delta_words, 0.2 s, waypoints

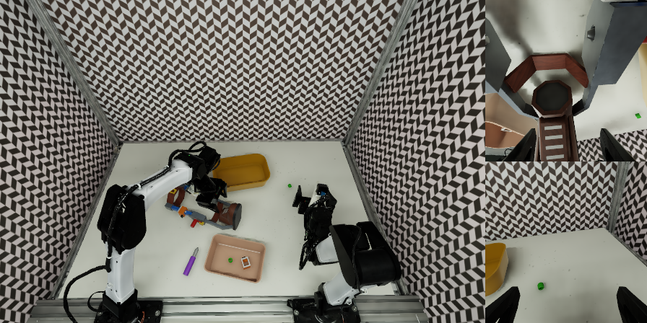R 251 760 480, 16 11 98, 99 4 -16, 93. L -91 795 451, 38 92 -7, 39 -9 91, 62. Camera 892, -1 77 63, 100 1 0

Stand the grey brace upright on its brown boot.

R right 0 L left 1 down 13 near 14 tipnear 4 tipleft 1 close 1
